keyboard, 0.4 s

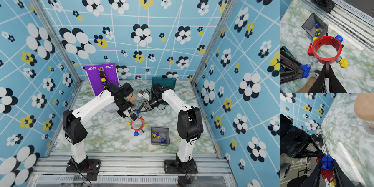R -5 679 401, -85 46 -26, 27 80 53, 29. L -55 686 357, 41 88 -23, -75 18 -64, 8. Camera 880, 0 78 63, 100 0 0

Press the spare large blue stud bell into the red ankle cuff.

R> a2 r6 s7 k2 j2 x29 L> x8
